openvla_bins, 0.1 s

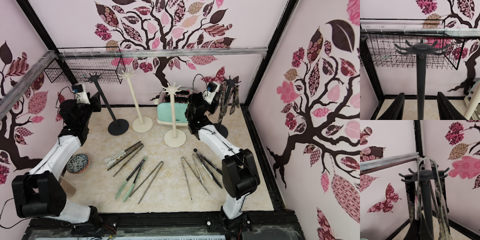R 179 -122 771, 72 -57 39, 69 62 -37, 2. L -422 -124 796, -1 -76 65, 100 -2 0, 45. Camera 883, -2 -64 -77

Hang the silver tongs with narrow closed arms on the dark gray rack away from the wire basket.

128 126 130 127 130 130 0 128 128 128 128 128 128 125
